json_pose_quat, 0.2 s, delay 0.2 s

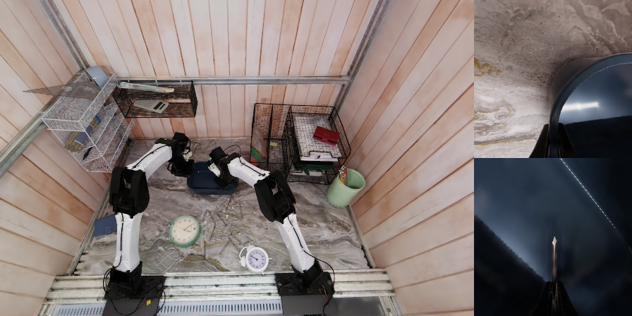R 418 -6 30, 22 15 -96, 69 -72 5, 3. L 456 161 55, 10 -19 -98, -5 -98 18, 5. Camera -119 -63 882, 63 -1 -77, -2 -100 -1
{"right": {"position": [0.418, -0.006, 0.030], "rotation": [0.027, -0.917, -0.375, -0.131], "gripper": 0.003}, "left": {"position": [0.456, 0.161, 0.055], "rotation": [0.093, 0.994, -0.021, 0.052], "gripper": 0.005}}

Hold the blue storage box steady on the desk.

{"right": {"position": [0.419, -0.006, 0.022], "rotation": [0.027, -0.919, -0.370, -0.131], "gripper": 0.000}, "left": {"position": [0.459, 0.162, 0.051], "rotation": [0.086, 0.994, -0.021, 0.056], "gripper": 0.000}}
